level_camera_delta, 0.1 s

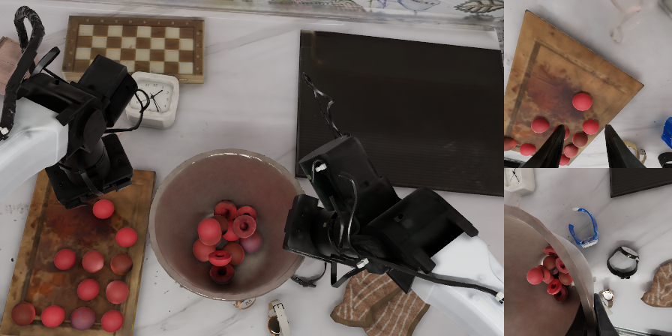R 123 704 241, -27 92 29, 94 32 -15, 8. L -158 776 320, 0 100 3, 89 -1 46, 46. Camera 863, 8 90 42, 100 -8 0

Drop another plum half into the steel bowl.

R500500500500500500492 L497515497495501500501
